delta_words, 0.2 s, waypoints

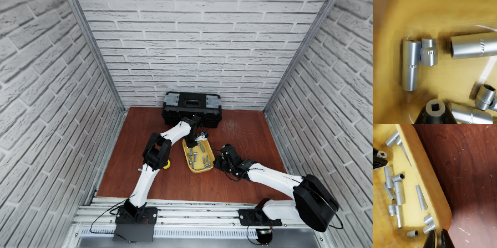R 178 820 374, -36 80 47, 85 49 -18, 7. L 42 858 512, 11 99 6, 29 2 -96, 16. Camera 891, 1 78 63, 100 -1 0

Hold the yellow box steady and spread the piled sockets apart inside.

R right 1 down 2 near 1 tipnear 1 close 5 L left 3 down 8 away 4 tipaway 1 close 15
